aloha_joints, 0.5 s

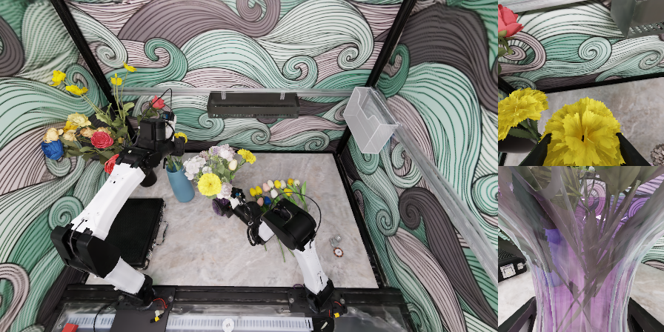R joints 43 123 45 80 -5 1, 369 55 126, 67 74 4, 74 -67 1, 80. L joints -14 92 97 -36 -10 1, 467 220 347, 87 -3 -49, -9 -99 -11, 56. Camera -128 -65 886, 66 1 -75, 1 -100 0
[-0.240, 1.606, 1.699, -0.624, -0.181, 0.015, 0.60, 0.743, 2.148, 0.786, 1.398, -0.094, 0.011, 0.85]

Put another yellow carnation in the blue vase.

[-0.229, 1.597, 1.701, -0.624, -0.172, 0.001, 0.87, 0.743, 2.148, 0.786, 1.398, -0.094, 0.011, 0.64]
